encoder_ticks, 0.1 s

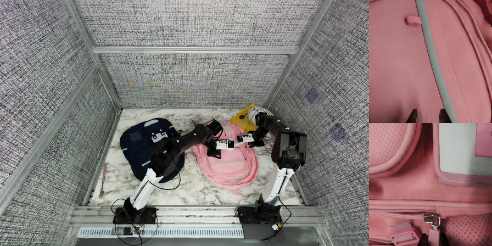R joints -10 119 89 -61 -5 -102, 381 -357 44, 0 8 -100, 100 3 0, 11. L joints -47 135 115 -52 30 45, 294 -140 76, -18 -53 -83, -98 16 11, 21. Camera -127 65 886, 64 0 -77, 0 -100 0
1933,3402,3057,1354,1996,883,11,1516,3586,3354,1461,2389,2559,21

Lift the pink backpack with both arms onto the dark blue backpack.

1934,3404,3057,1339,1998,884,0,1515,3497,3230,1544,2345,2377,20
